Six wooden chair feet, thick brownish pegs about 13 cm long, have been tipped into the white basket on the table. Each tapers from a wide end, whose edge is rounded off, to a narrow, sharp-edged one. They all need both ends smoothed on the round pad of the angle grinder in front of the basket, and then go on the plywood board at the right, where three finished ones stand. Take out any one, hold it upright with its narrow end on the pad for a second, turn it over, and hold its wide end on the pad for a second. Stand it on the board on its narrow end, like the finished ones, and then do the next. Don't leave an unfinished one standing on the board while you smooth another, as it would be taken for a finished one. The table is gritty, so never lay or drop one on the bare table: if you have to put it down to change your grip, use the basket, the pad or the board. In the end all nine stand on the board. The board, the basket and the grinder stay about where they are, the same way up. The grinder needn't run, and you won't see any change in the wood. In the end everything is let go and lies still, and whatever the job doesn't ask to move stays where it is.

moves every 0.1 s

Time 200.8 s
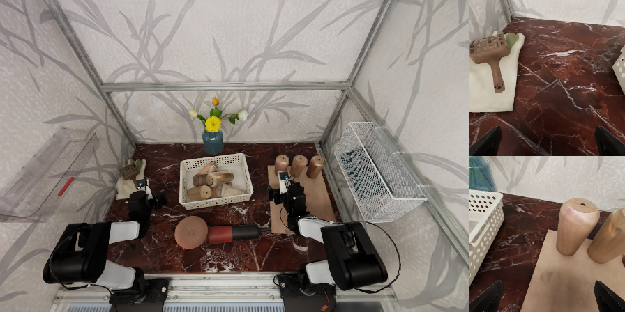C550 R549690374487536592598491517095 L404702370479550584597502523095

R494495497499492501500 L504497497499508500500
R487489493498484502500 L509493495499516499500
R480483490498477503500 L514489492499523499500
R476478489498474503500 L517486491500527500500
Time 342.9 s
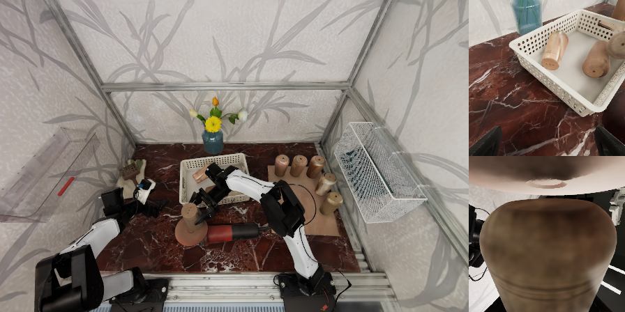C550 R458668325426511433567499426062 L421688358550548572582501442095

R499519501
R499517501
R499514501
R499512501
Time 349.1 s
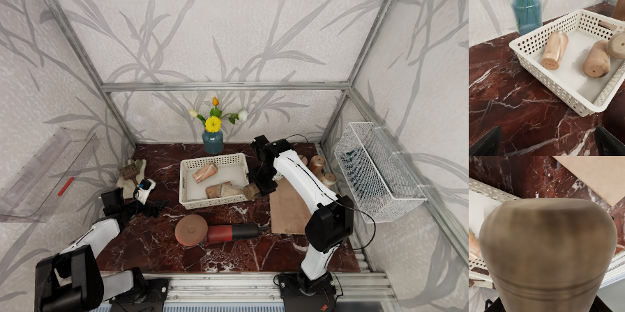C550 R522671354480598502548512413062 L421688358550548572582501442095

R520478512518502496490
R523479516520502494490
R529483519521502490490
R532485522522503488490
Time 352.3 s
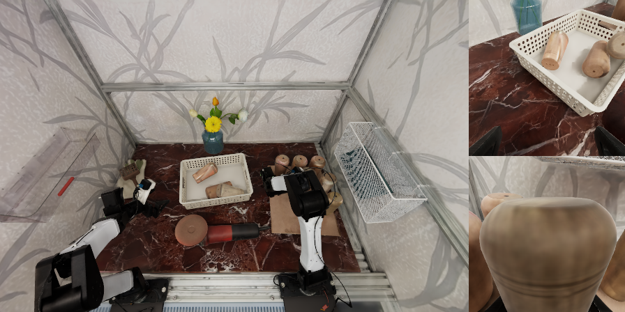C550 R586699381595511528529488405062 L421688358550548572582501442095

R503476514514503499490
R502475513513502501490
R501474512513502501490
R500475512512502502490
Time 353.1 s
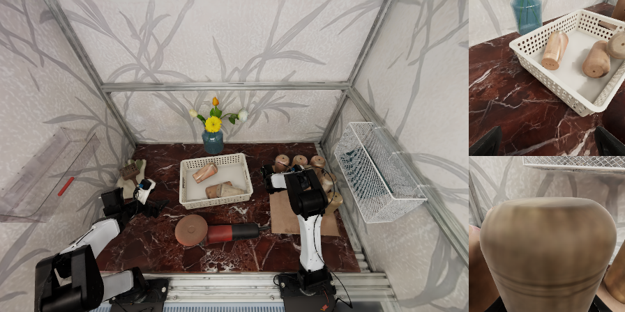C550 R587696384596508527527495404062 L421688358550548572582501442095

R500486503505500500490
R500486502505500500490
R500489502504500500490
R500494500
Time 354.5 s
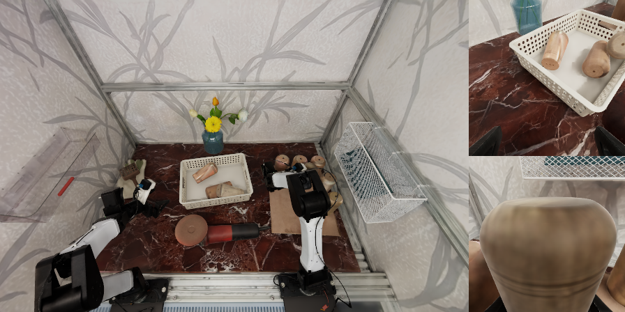C550 R587692384596508527527501404062 L421688358550548572582501442095

R500521499
R500525499
R500523499
R500521500
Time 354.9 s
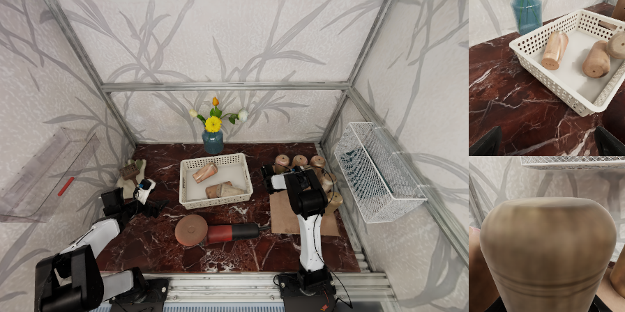C550 R587697384596507527527500404062 L421688358550548572582501442095

R500518499
R500517499
R500517499
R500516499
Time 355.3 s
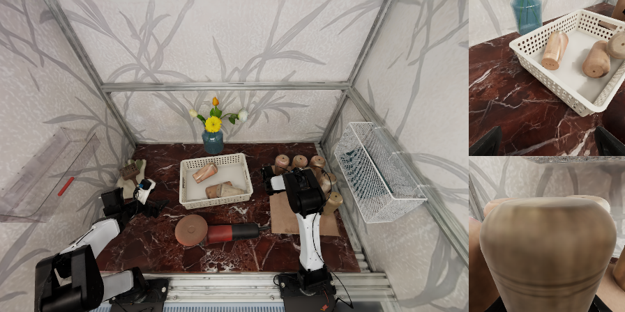C550 R586700384596507527527501404062 L421688358550548572582501442095

R500516499
R500515499
R500513499
R500511499
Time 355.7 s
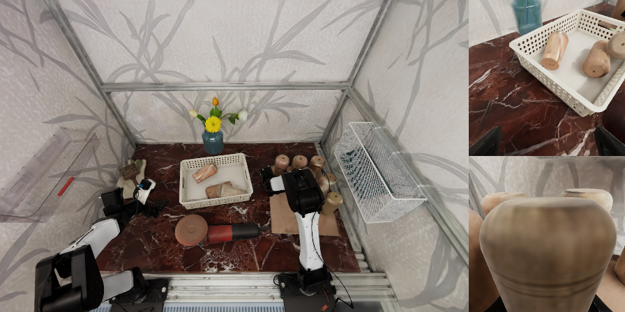C550 R586702385596507527527501404062 L421688358550548572582501442095

R500509499
R500508499
R500508498
R501507498
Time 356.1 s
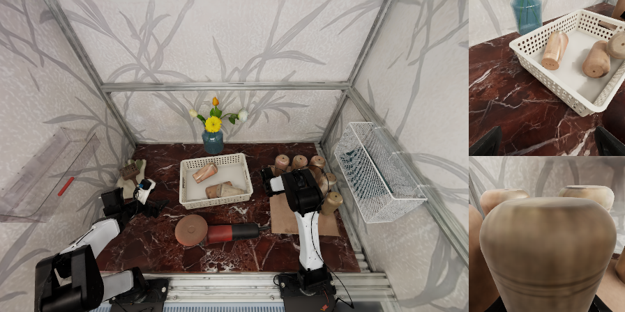C550 R586703384596507527527500404062 L421688358550548572582501442095

R500504499
R500504499
R500504499
R500503499
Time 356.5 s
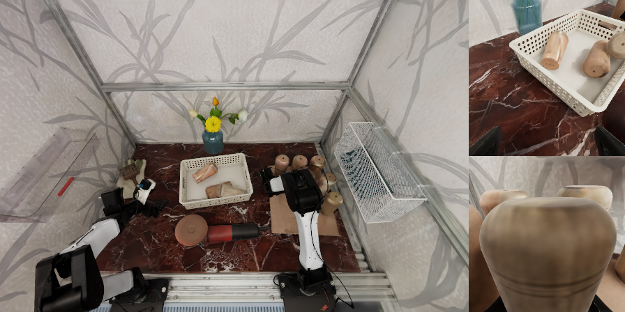C550 R586703384596506527527501404062 L421688358550548572582501442095

R501503499
R501503499
R501503499
R500503500
R500503500
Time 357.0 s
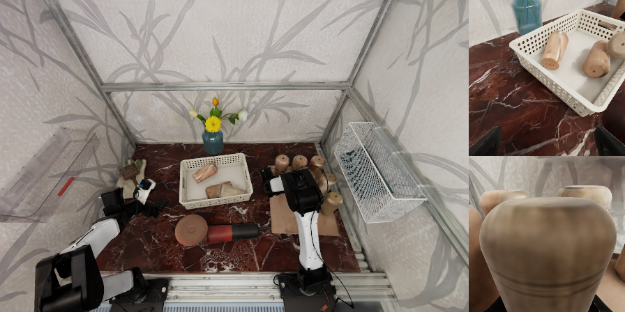C550 R586703384596506527527501404062 L421688358550548572582501442095

R500503500
R500503500
R500502500498500501522
R500501500498500501522
R500501500498500502520
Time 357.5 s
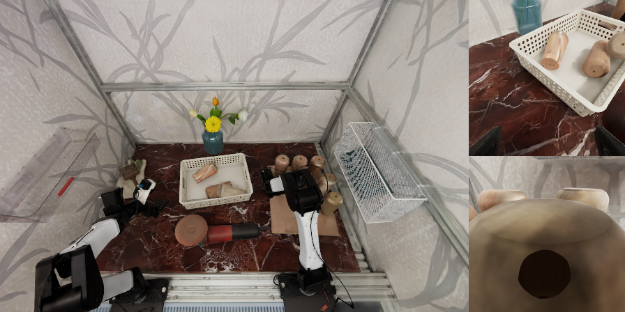C550 R587703383596504526526497404082 L421688358550548572582501442095

R499501503501499503500
R488489503503496504500
R478478501503493505500
R470468498503490505500
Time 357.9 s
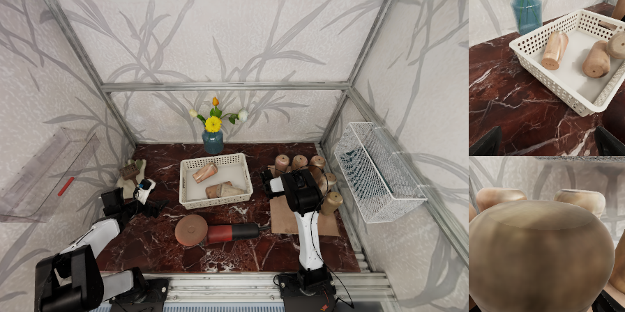C550 R586702382596504528528494404083 L421688358550548572582501442095

R472467501505491506500
R475470501503489509500 L509495511497501505483
R479477500499488511500 L518491521494502509483
R479480500496486513500 L523487529492502512490
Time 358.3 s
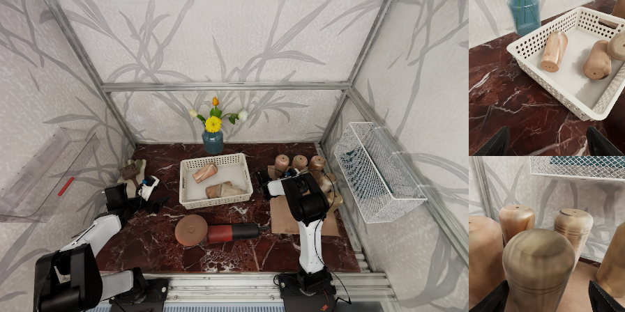C550 R580694379593506536536492407083 L425686362550551570580505440078

R475480507497483516500 L523488531490501513500
R471482509497480516500 L520494529488498514500
R472487507496480516500 L519498526487497514500
R472489509495479515511 L521501525488497516500
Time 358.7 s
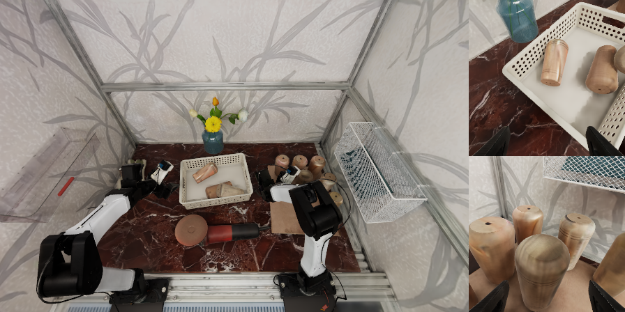C550 R575688377587516546548489413085 L434681373544562565576512436078

R471489509495478514511 L522503524489497517500
R471491508495478514506 L522504524489498517500
R470490508496477513500 L523509523490498517500
R470489509496476513500 L524512522491498518500
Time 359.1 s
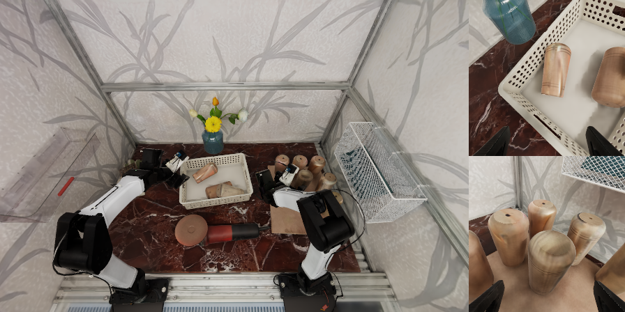C550 R570686376578526557561485422093 L444680383535573559572519434078

R470490508496476512500 L525514519492498518500
R469489508496475512500 L526517518493498518500
R468489508497475512500 L526518518494498519500
R467490507497475511500 L525519517494497519500
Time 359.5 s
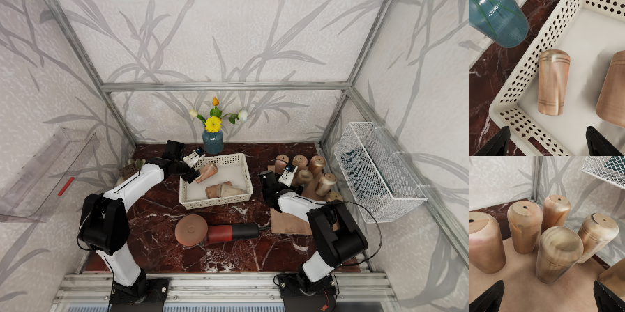C550 R566685375567535566574482435093 L455685390523580555567528431078

R466489507497474511500 L526521516495498519500
R465489507497473511500 L525522516495498519500
R466488506498474511500 L522522514496497518500
R466488505498472510500 L517527515496497518500
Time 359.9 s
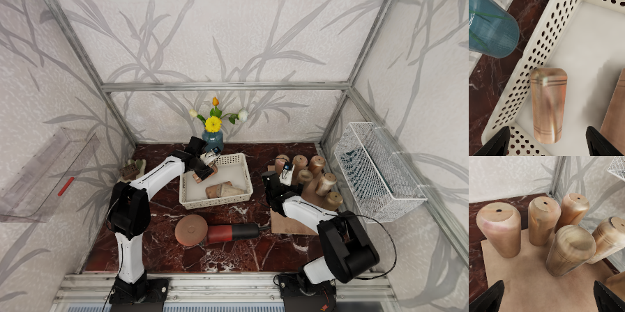C550 R561683374553542574585482450093 L466691397511584552560536429078

R465489503497471509500 L512533514496496517500
R467489503498473509500 L507531512497496515500
R465487503498471509500 L501522505497496511500
R464486502498469509500 L497511499498497507500
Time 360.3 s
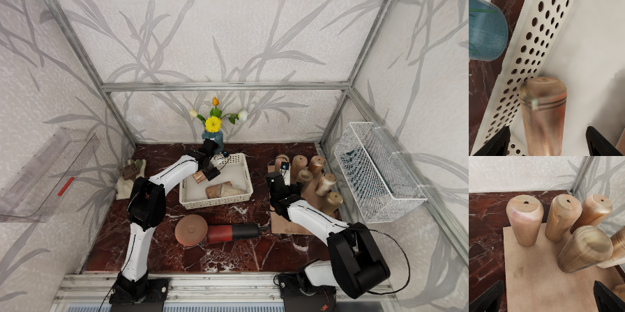C550 R556682373536549579593482469093 L470700400500587550556541428078

R462486500498466509500 L496501499499497504500
R460484499498464509500 L498498500500498502500
R459484497499462509500
R458483496499462509500
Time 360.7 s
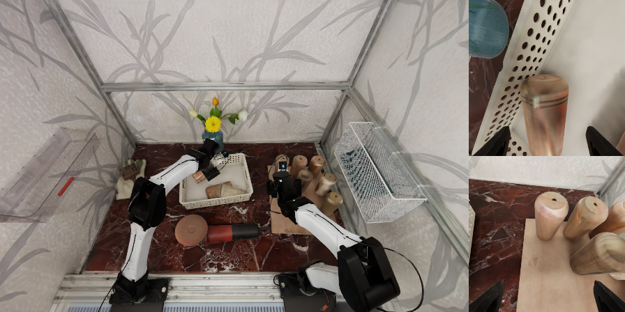C550 R551681371514556582598484494093 L469700400498587550557542429078

R457483494501461509500
R456481493502460509500
R456479492503460510500 L501502499
R456477491505460511500 L501503499
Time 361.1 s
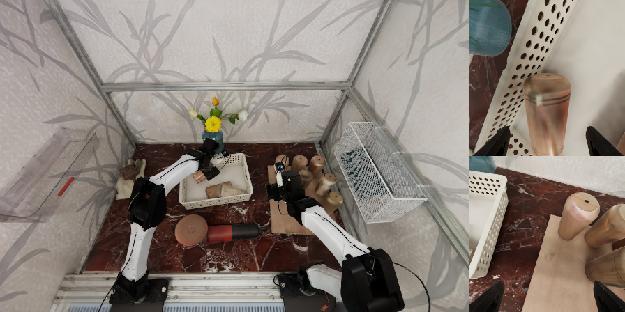C550 R546681368490560579597488522093 L469699400497587550557543430078

R456475490506460512500 L501503499
R456471489508459513500 L501502500
R457468487510459514500
R459465485512460515500
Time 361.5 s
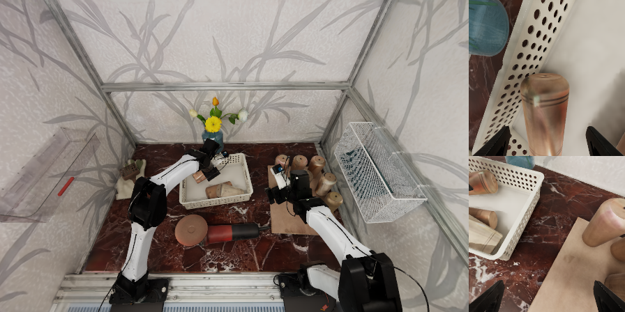C550 R541681364465561571588495547093 L469700400497587549557542429078

R463464488512468514500
R465464488513470514500
R467464488513471514500
R471464489514472514500
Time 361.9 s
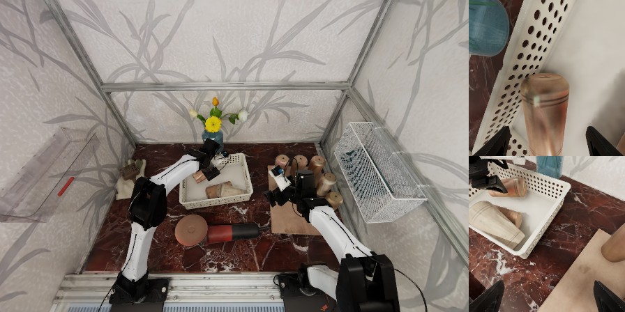C550 R537679361447556564578501563093 L469700400497587550557542429078

R474467490513476513500
R474468490512477513500
R474469490512477513500
R476470489512476514500
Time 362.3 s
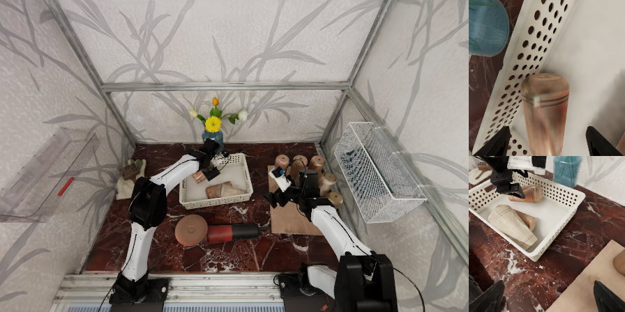C550 R534677359436551558569504572093 L469700400497587550557542430078

R477470490513477514500
R479470492513481512500
R480470493512484510500
R482471494512486508500
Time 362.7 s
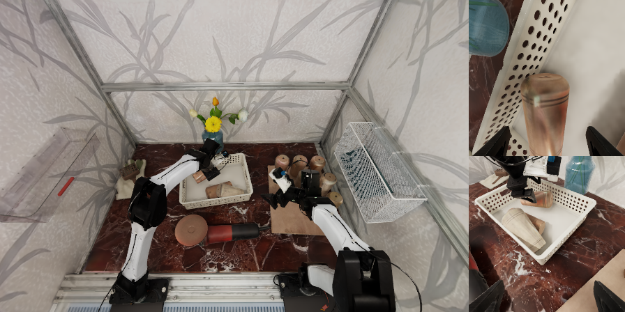C550 R533676358429546554563505578093 L469700400497587550557542430078

R484473495511488508500
R485473496510489507500
R486474496510490507500
R487476497509491507500
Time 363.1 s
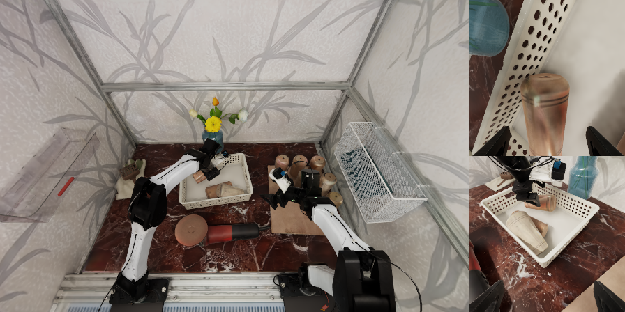C550 R532675358427543553560504580093 L469700400497587550557542430078

R489478497508492506500
R491482496506493505500
R494487497503495503500
R496493498501497502500
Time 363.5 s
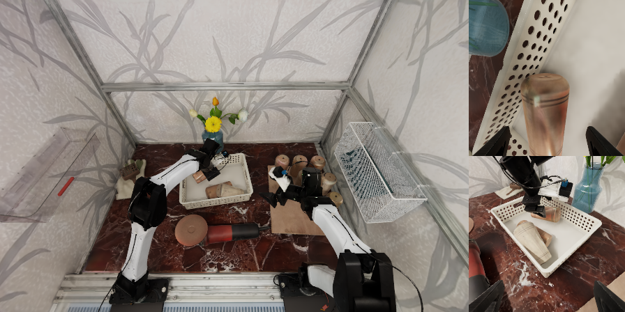C550 R530669357422536551555501584093 L469700400497587550557542430078

R498499498
R500503498
R501504499
R501504499
R501504499
R501504499
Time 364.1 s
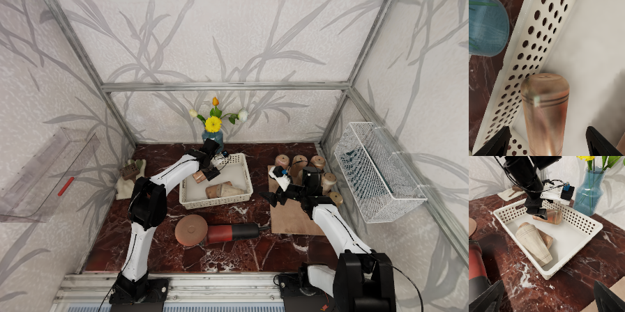C550 R529669357421536550554501584093 L469700400497587550557542430078

R501504499
R500503499
R500503500
R501503500
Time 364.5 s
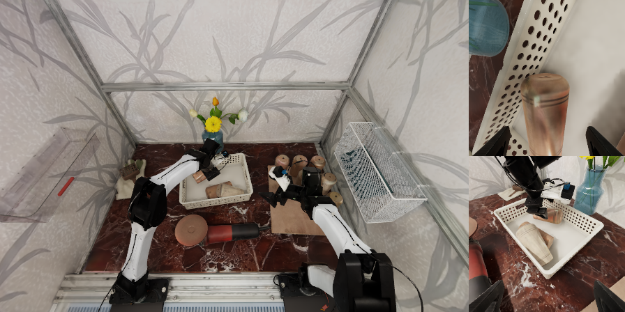C550 R529669357421536550554502584093 L469700400497587550557542430078

R501502500
R501502500 L499510507
R500502500 L499518513500500501500
R501502500 L499520514
R501502500 L496522512
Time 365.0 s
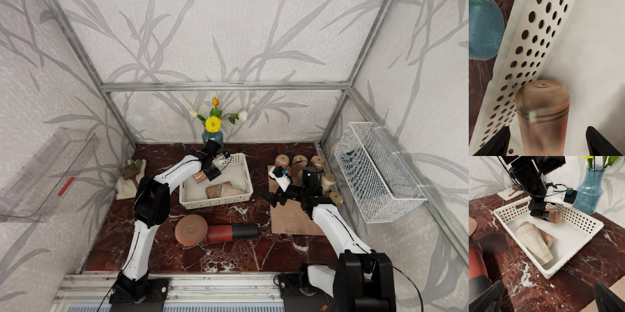C550 R529669357421536550554502584093 L470705402496587549556542429078

L494518509
L494513510
L492513509
L491515507
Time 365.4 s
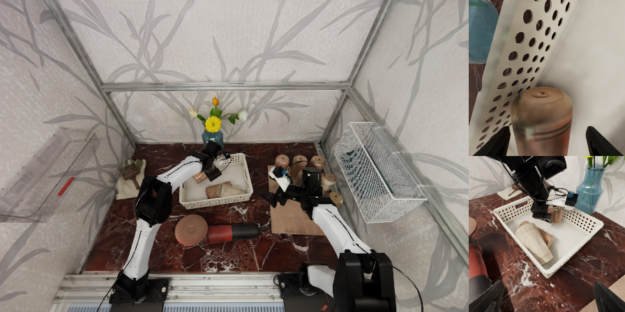C550 R529669357421536550554502584093 L470707405497586550556543429078

L491516505
L491517503
L491518502
L490519502
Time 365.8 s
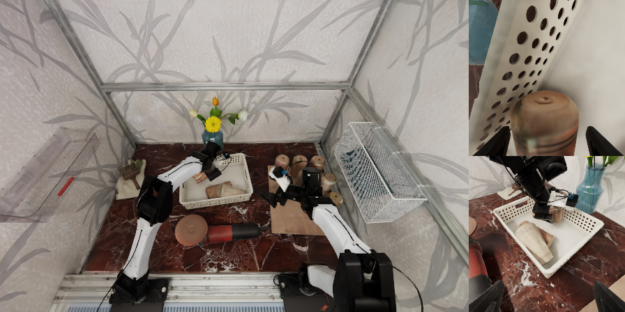C550 R529669357421536550554502584093 L470709406497586551556544430078

L490518501
L491516500
L492513499
L492511498
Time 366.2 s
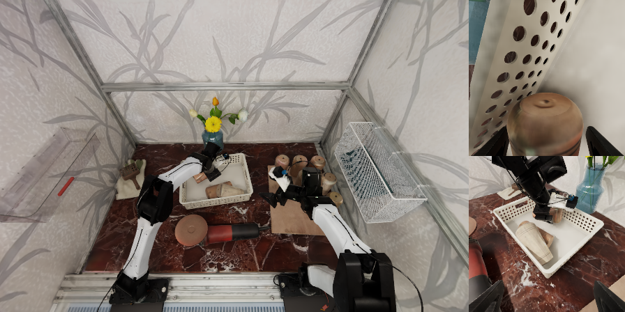C550 R529669357421536550554502584093 L469710407497586551556544430078

L492511498
L492511498
L493508499
L496505500
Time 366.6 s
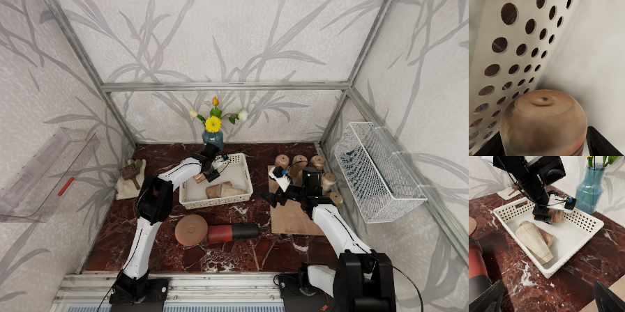C550 R529670357421536550554502584093 L467713406496587550556543430078

L498503500
hold
hold
hold
hold
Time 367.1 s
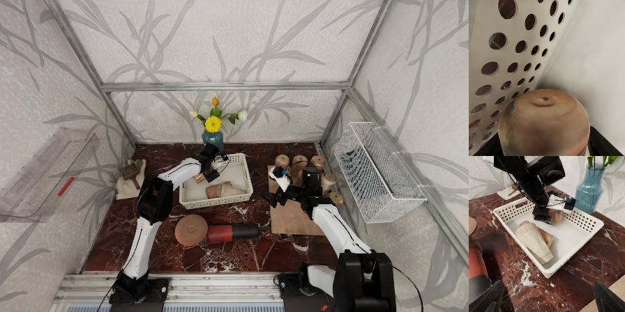C550 R529670357421536550554502584093 L467713406496587550556543429078

L501500499500500500460
L500500499500500500460
L501502497499500500460
L501501497499500500460
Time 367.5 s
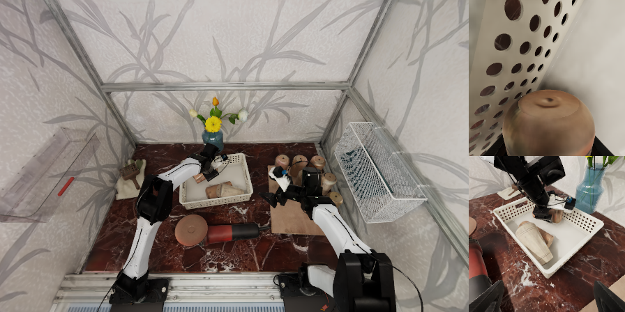C550 R529670357421536550554502584093 L467713407496586551556544430066

L503487503499500500460
L504473508
L504468510
L504454509502500497490
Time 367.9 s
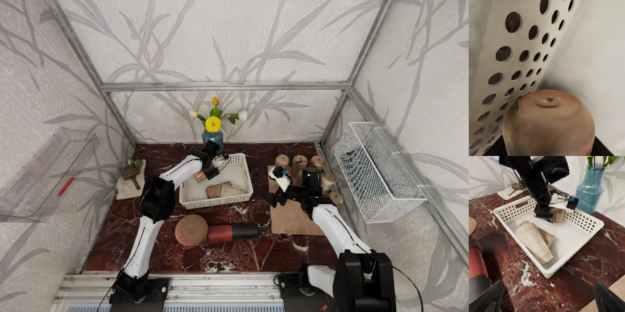C550 R529670357421536550554502584093 L468711407496589546555540427066

L502442508505501495490
L501437508506501494490
L502429507509504488490
L503421506512506482490
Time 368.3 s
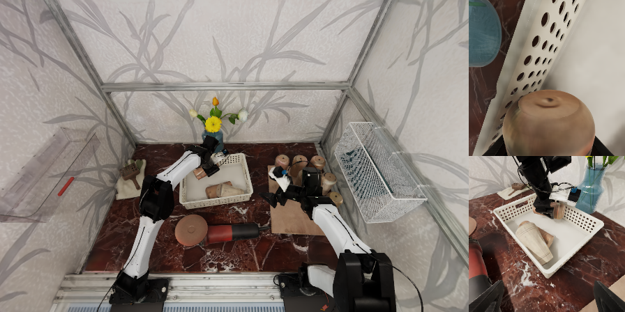C550 R529670357421536550554502584093 L469705407502590543556535425066

L503428506512505484490
L509419505516506481490
L512428509517505484490
L516427503518507481490
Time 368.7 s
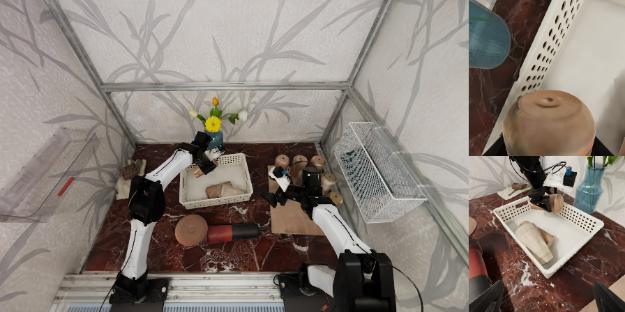C550 R529670357421536550554502584093 L469697405515588545557529424066

L519423501520508477490
L515429504519506481490
L518421505521506478490
L516426511520504482490
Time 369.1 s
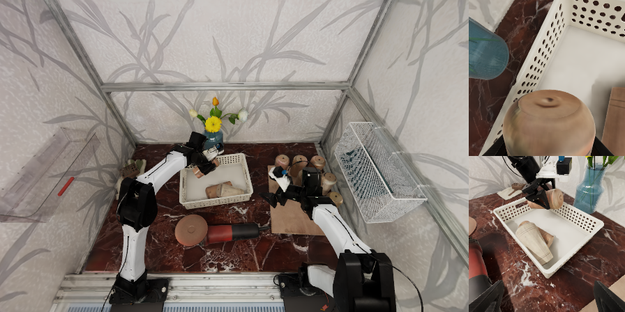C550 R529670357421536550554502584093 L472690401529583547557525422066

L519427503520505478490
L523423499521506475490
L519428501520504478490
L515430508519503483490
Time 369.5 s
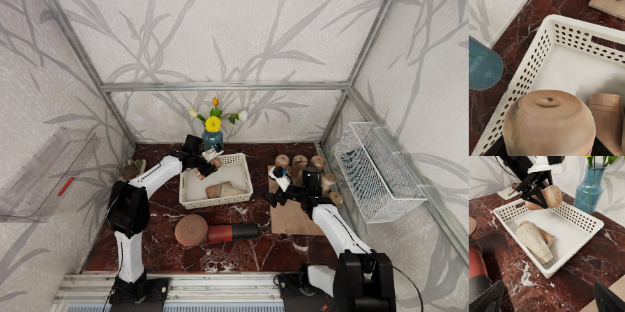C550 R529670357421536550554502584093 L476686397542576549557520420066

L519426507521503480490
L523425498521505475490
L519429497519504478490
L516429503519503482490
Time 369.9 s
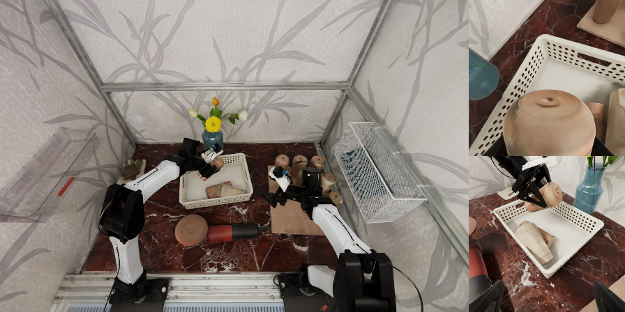C550 R529670357421536550554502584093 L479682395552568551558516420066

L521423503521504479490
L518429502519504481490
L521427494519506477490
L518429498519504480490
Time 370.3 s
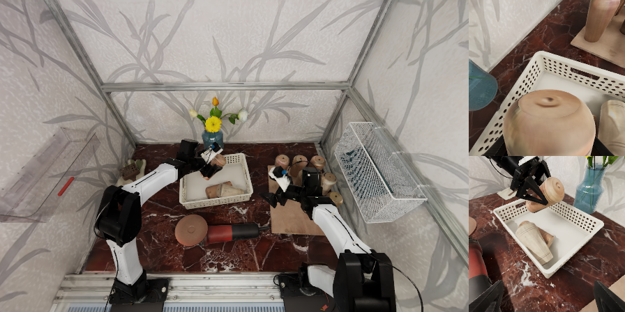C550 R529670357421536550554502584093 L482679393560560552558512419066

L522424493520506476490
L518425497519505480490
L516428500518504483490
L519424495519505479490
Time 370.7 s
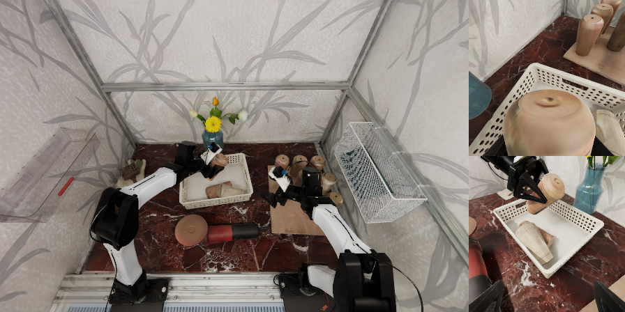C550 R529670357421536550554502584093 L485676392567551553558507419066

L517429495518505482490
L521424487518507477490
L518425491518506480490
L514428494518505483490
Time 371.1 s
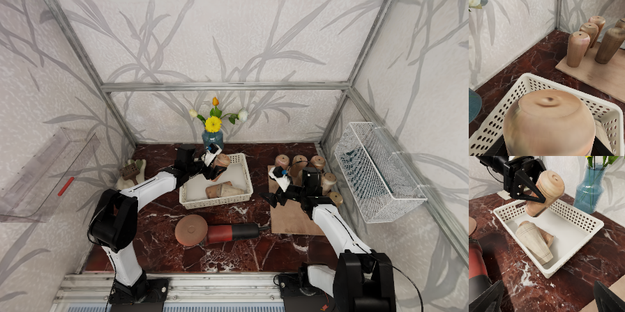C550 R529670357421536550554502584093 L488673389574543552556502417066

L517423490519506479490
L514427492518505482490
L517423484517508477490
L515424488517507480490
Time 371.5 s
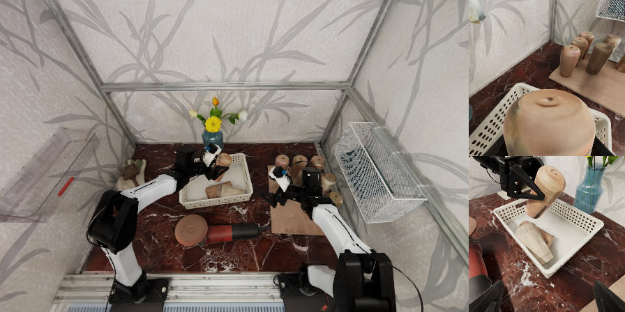C550 R529670357421536550554502584093 L491669386580534550554496416066

L511427490517506483490
L513423486518507480490
L511427487517506482490
R489489504500495504500 L511424482517508479490
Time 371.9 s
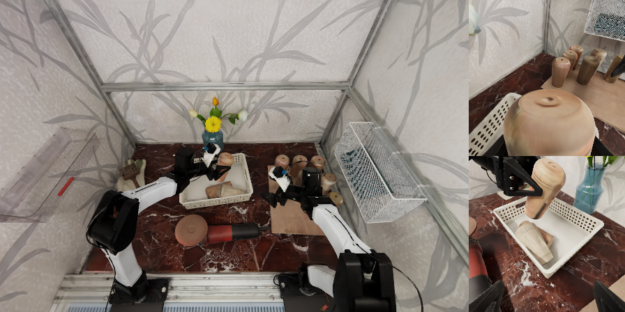C550 R529670357421536550554502584093 L493666384584525547551491414066

R489490504500495504500 L509427485516506482490
R480479508501491509500 L509423482516508479490
R484480507501493508500 L507427484516506482490
R482476508501492509500 L507427483517506482490
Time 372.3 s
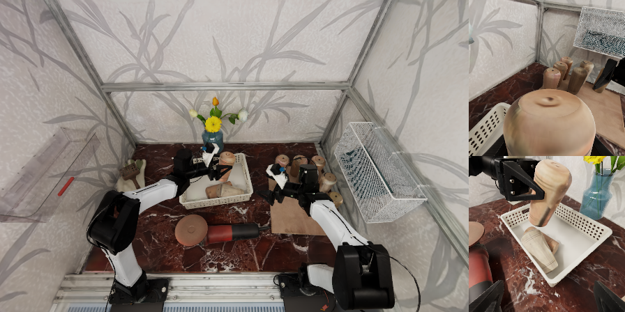C550 R525667358417533545549505587093 L495661382588516544546485412066

R478470509501490511500 L505424479516508480490
R481474508501492509500 L503428481515507482490
R477470509501490511500 L502424478515508480490
R484477506501492509500 L501429481515506483490
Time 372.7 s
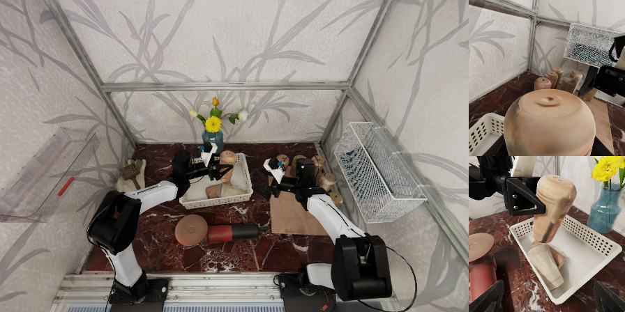C550 R520661360411525538541509591093 L497656379592507539540480410066

R483475507501491509500 L500430480515506483490
R480469509500490511500 L498428477514508481490
R476463511500488512500 L498426475513509479490
R481469508501490510500 L497431478513507482490
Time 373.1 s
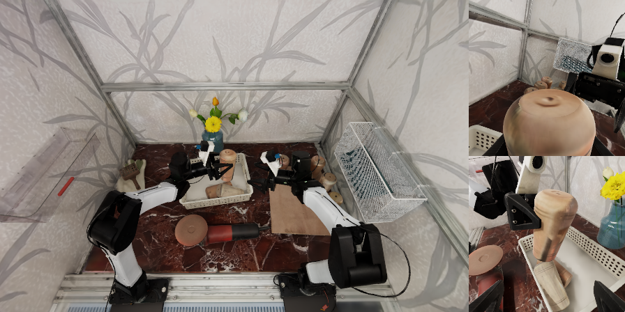C550 R515654363406517530532512594093 L497650376594496534532475409066

R484471507501491509500 L496434478513507483490
R488477504500492508500 L496441480512505486490
R484479506500491507500 L496447483512504488490
R482483505500491506500 L496452487513502490490
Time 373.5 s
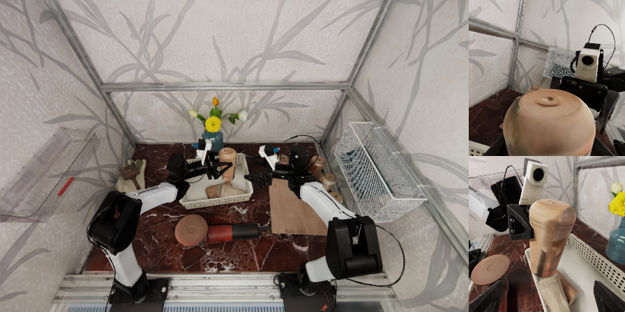C550 R511649364403510523524514596093 L497645373595489529525472407066

R481486504500492505500 L496455489513501492490
R484487504500493504500 L496458490513500493490
R487488504500494504500 L496460491512499493490
R489488505500495503500 L496459491512499493490
